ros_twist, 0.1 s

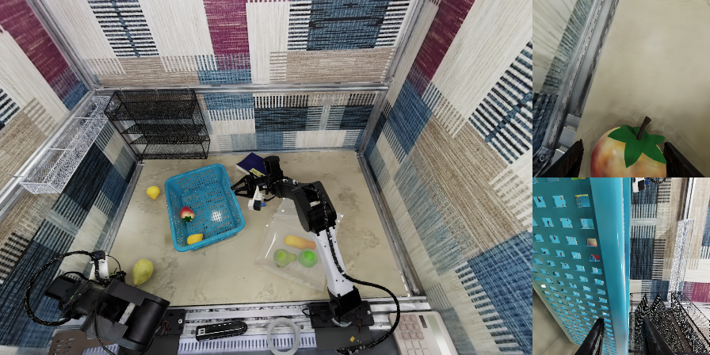R 441 47 107, -19 98 -9, 1 9 100, 34. L 131 481 32, 51 29 -81, 27 -95 -17, 72. Camera -110 -75 883, 62 -1 -79, -4 -100 -2

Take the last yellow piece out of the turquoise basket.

right_twist: {linear: {x: 0.000, y: 0.000, z: 0.000}, angular: {x: 0.00, y: 0.00, z: 0.00}}
right_gripper: {position: 0.034}
left_twist: {linear: {x: -0.020, y: -0.003, z: 0.134}, angular: {x: 0.06, y: -0.02, z: 0.00}}
left_gripper: {position: 0.072}
